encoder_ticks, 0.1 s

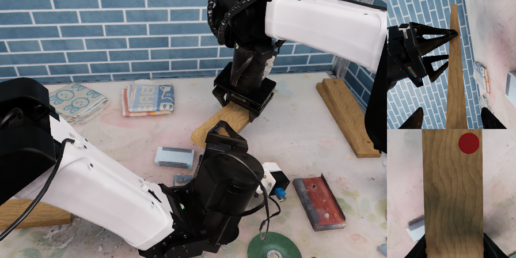R joints 28 117 107 -67 9 62, 407 -120 145, 27 -3 -96, -56 -82 -13, 58. L joints -70 113 55 44 -64 89, 294 -64 162, 99 -9 -10, -8 21 -97, 66. Camera -124 1 561, 75 -4 -66, -3 -100 3
2366,3379,3266,1287,2156,2751,58,1250,3331,2673,2546,1320,3058,66

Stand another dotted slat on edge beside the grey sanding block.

2366,3379,3266,1287,2156,2751,18,1251,3330,2669,2549,1320,3058,26
